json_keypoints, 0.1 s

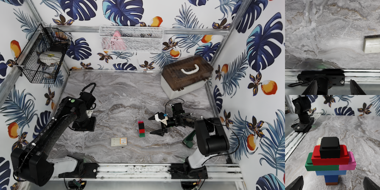R 231 -94 110, -10 96 -25, 100 9 -3, 85. L 178 248 171, -5 2 -100, 0 -100 -2, 49. Camera -123 -25 946, 57 -2 -82, 1 -100 2
{"right": {"points": [243.1, -209.5, 140.1, 179.3, -98.7, 112.0, 283.3, -89.0, 108.7]}, "left": {"points": [183.3, 245.6, 290.4, 177.7, 213.6, 169.8, 177.9, 282.8, 171.3]}}

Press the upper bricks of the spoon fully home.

{"right": {"points": [241.8, -210.7, 144.8, 176.7, -99.2, 123.2, 280.4, -87.8, 121.7]}, "left": {"points": [183.4, 245.5, 290.3, 177.7, 213.3, 169.7, 177.8, 283.0, 171.3]}}
